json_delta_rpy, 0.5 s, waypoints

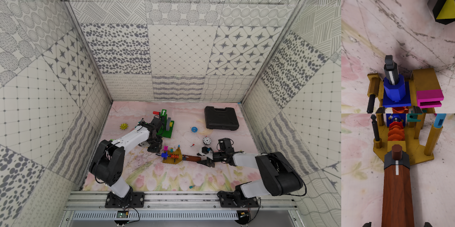R 215 -116 46, 12 85 -51, 99 -14 0, 43. L 254 133 82, -3 -26 -97, 97 -22 3, 28. Camera -116 76 888, 64 -1 -77, 0 -100 2

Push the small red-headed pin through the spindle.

{"right": {"position": {"x": 30.6, "y": -100.5, "z": 55.5}, "rotation": {"roll": -21.3, "pitch": -8.3, "yaw": -17.4}}, "left": {"position": {"x": 10.6, "y": -57.9, "z": 93.3}, "rotation": {"roll": 7.7, "pitch": -12.8, "yaw": -44.1}}}
